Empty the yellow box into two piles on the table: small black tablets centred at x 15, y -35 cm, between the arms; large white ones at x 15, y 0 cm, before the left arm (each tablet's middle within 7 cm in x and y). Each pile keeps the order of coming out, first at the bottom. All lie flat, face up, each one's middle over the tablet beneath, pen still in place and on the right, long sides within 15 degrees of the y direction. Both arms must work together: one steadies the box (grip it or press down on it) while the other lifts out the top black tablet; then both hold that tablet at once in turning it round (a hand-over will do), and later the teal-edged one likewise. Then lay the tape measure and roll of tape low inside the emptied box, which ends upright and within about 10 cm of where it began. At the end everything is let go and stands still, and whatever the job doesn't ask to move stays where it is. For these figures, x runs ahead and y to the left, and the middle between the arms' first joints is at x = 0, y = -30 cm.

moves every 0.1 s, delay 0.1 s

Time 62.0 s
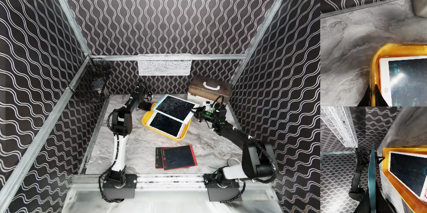C551 R552672383425519564516598489005 L480715413533592522586480452009

R502503497502535506496 L498501504
R496504497502533505496 L498501504
R494502497503532505496 L498501504
R495500497504533505496 L499501504
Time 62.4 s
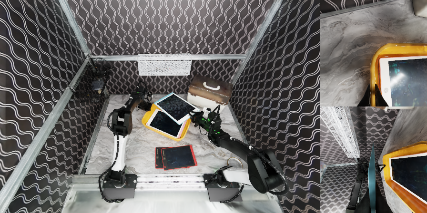C551 R547674379444518581512598486005 L480715413533592522586480452009

R497499496505533505496 L498501504
R498499495505534506496 L498501504
R497503495504534505496 L498501504
R495508494503534505496 L498501503
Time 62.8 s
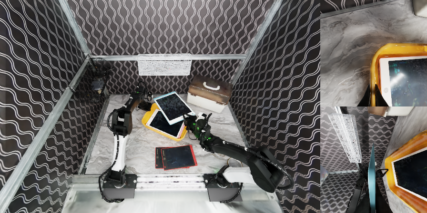C551 R539674374464514592508599488005 L480715413533592522586480452009

R491507494503532504496 L499501504
R487500494504530505496 L499501504
R486495496505522506496 L498501504
R486496497504515505496 L498501504
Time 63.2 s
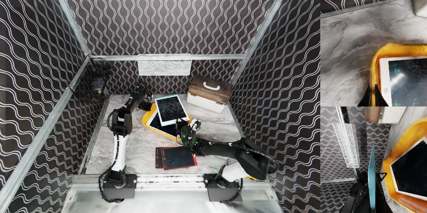C551 R530678370484513598507599488005 L480715413533592522586480452009

R496500500502510504496 L498501504
R502503501501508502496 L499501504
R505504502500506502496 L499501504
R504505501500505501496 L498501504
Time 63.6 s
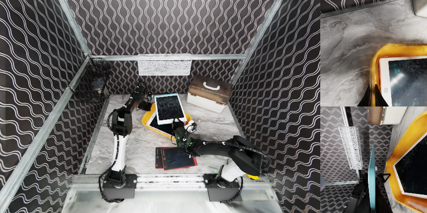C551 R527676370491510599504599491005 L480715413533592522586480452009

R502505501499504501496 L498501504
R502505501499504501496 L499501504
R501505501 L499501504
R500505500 L498501504
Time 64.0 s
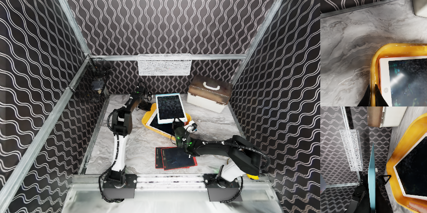C551 R527677370494509599502600491005 L480715413533592522586480452009

R500504500 L498501504
L499501504
L498501504
L498501504
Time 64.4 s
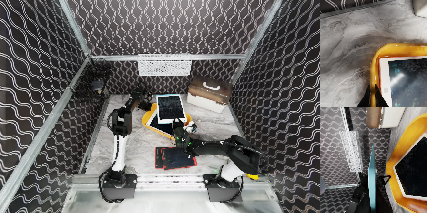C551 R527677370495510599501600490005 L480715413533592522586480452009

L498500502501500500540
L498500501500500500540
L496490503501500500540
L492471515507499499534
L488448528515497496528
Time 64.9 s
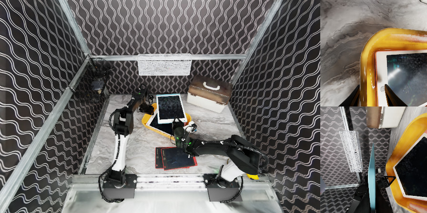C551 R527677370495510599502600490005 L482720407533594510585476453060

L487433538521495493512
L479432534523490489500
L471429528525485485500
L464427516526479482500
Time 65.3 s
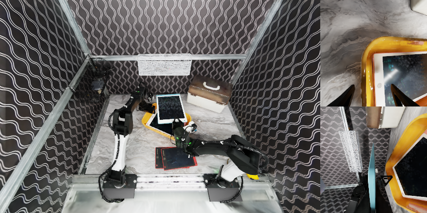C551 R527678370495510599502599490005 L481715408538592513584472454080

L462424510528475481500
L469424502528470481500
L475425496528467482500
L485425485528465480500
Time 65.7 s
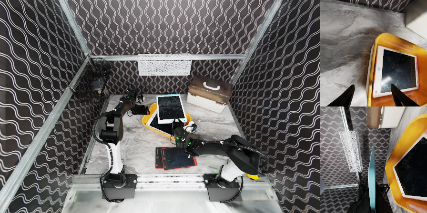C551 R527678370495510599502599490005 L472707398545585526588461473080

L490422478528463479500
L493421471527461475500
L494420467527460472500
L493424465527460469500
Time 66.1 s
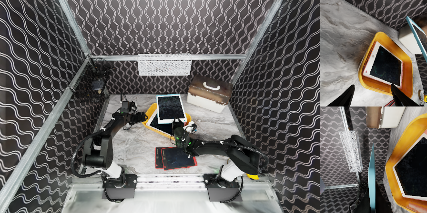C551 R527678370495510599502599490005 L471698377547575547585447499080

L489427464526460467500
L487431476526460470500
L487434486527460472500
L493439501527460476500
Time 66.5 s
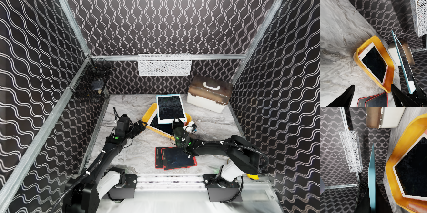C551 R527678370495510599502599490005 L473688358547557568567427515080

L495444509526460477500
L499444514527459474500
L499442516528457469500
L502442513528457462500
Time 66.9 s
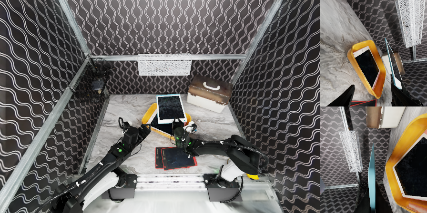C551 R527678370495510599502599490005 L482684353537544582554418520080

L504441510528457455500
L509445507526460452500
L513450504524462450500
L518454505520470457500
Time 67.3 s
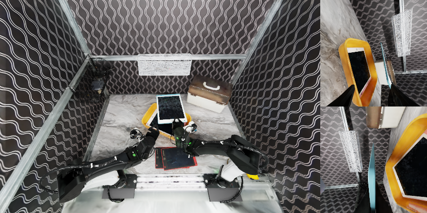C551 R527678370495510599502599490005 L494685351523529593534408520080

L523455506516477463500
L519450514514484469500
L515451520511490474500
L503457529510492478500
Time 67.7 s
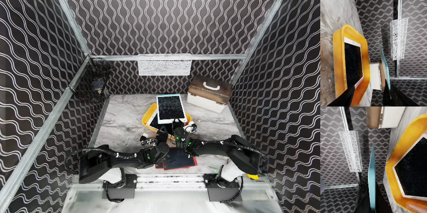C551 R527678370495510599502599490005 L506686351516520597519403516080

L499461535509493481500
L494463541509493482500
L495462541509493484500
L493461534509493484500
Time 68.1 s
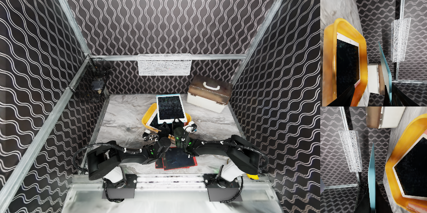C551 R527678370495510599502599490005 L508687360514519597514403517080

L492461528510493485500
L492459519510493485500
L492459515510493486500
L491458512510494486500
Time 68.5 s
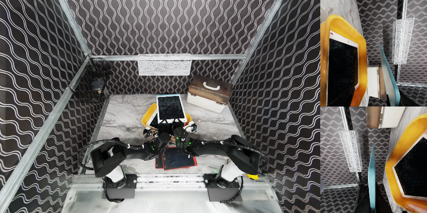C551 R527678370495510599503599490005 L508687364513520597513403518080

L490460512510493486500
L489460511510493487500
L489460511510493487500
L490462510510494487500
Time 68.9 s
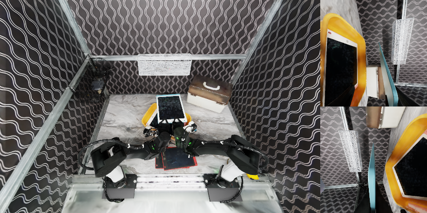C551 R527678370495510599503599490005 L508686365513519597512402517080

L493466506509495488500
L495474503507497491500
L498484501504498494500
L499493500502499497500
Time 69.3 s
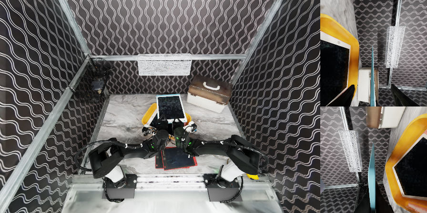C551 R527678370495510599503599490005 L506678367510511599503401511080

hold
hold
L501503500
L501503500
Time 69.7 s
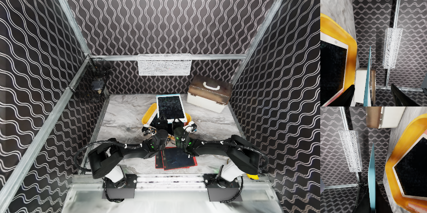C551 R527678370495510599503599490005 L506676367509509599500400509080

L501503500
L501503500
L501503500
L501503500
L501503500
L501503500
L501503500
L501503500
L501503500
L501503500
L501503500499500501460
L500503500499500501460
L500502500499500501460
L500501500500500500460
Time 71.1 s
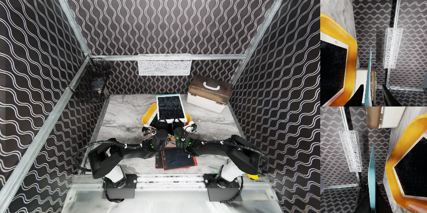C551 R527678370495510599502599490005 L506676367509509599501400509037

L500501500500500500468
L500499500500500499492
R500503499
R500503499
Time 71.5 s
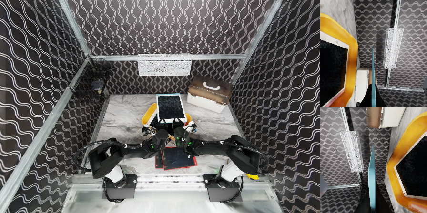C551 R527677370495509599500600491005 L506677367509510599500400510005

R500503500
R500503500
R500503500
R500503499
R500503500
R500503500
R500503500
R500503499
R500503499
R501503500500500498540
R501503500500500498540
R504503495499500499540 L500497500
R507503491499501500540 L500492501503499495497
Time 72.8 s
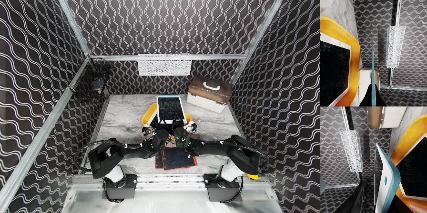C551 R527677370495509599503600491046 L506679367509513599506401512005

R513504477498499500539 L502490501503500494497
R520505465498498500520 L503489500503501493497
R526509460496490500500 L505491500503506493497
R527511464494484501500 L507492500503512493497
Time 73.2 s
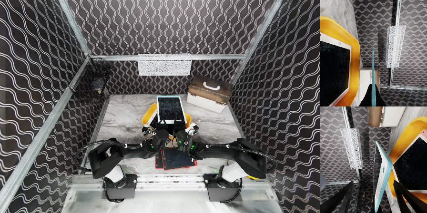C551 R529676363490510599504599490088 L507679367510513599506401512005

R528515474494477502500 L502494500503519494497
R524519482493472503500 L497496499503525495497
R525522489494472502500 L492494498503528494497
R521522490496472501500 L494491497504531493497
